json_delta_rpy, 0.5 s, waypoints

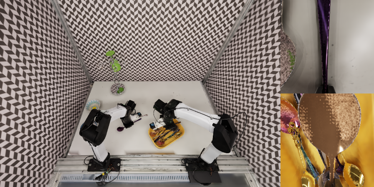R 212 -96 107, 0 -4 -100, 96 29 -1, 4. L 266 173 13, 4 0 -100, -87 -49 -4, 4. Camera -120 73 871, 63 0 -78, 0 -100 -1

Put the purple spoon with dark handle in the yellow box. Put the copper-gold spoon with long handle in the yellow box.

{"right": {"position": {"x": -31.5, "y": -4.3, "z": -6.5}, "rotation": {"roll": 1.8, "pitch": -0.3, "yaw": 5.3}, "grip": 0.00}, "left": {"position": {"x": 0.4, "y": 2.8, "z": -5.0}, "rotation": {"roll": 1.1, "pitch": 0.8, "yaw": 0.5}, "grip": 0.00}}
